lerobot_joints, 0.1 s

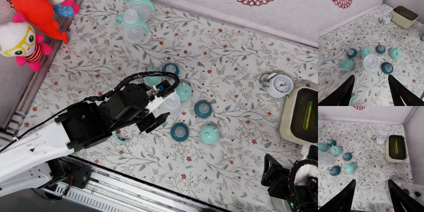R joints -5 46 52 -54 -7 -7, 236 -302 231, 69 6 -72, 9 -100 0, 71. L joints -41 79 57 -23 0 0, 293 45 189, 55 -48 -69, -67 -75 -1, 73. Camera 156 7 762, 22 6 -97, 31 -95 1
{"right_j1.pos": -4.9, "right_j2.pos": 45.8, "right_j3.pos": 52.1, "right_j4.pos": -53.8, "right_j5.pos": -7.3, "right_j6.pos": -7.0, "right_grip.pos": 76, "left_j1.pos": -41.3, "left_j2.pos": 78.8, "left_j3.pos": 57.2, "left_j4.pos": -22.6, "left_j5.pos": 0.5, "left_j6.pos": -0.3, "left_grip.pos": 78}

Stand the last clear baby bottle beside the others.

{"right_j1.pos": -4.9, "right_j2.pos": 45.8, "right_j3.pos": 52.1, "right_j4.pos": -53.8, "right_j5.pos": -7.3, "right_j6.pos": -7.0, "right_grip.pos": 77, "left_j1.pos": -41.1, "left_j2.pos": 90.7, "left_j3.pos": 63.3, "left_j4.pos": -21.8, "left_j5.pos": 0.8, "left_j6.pos": -0.2, "left_grip.pos": 79}
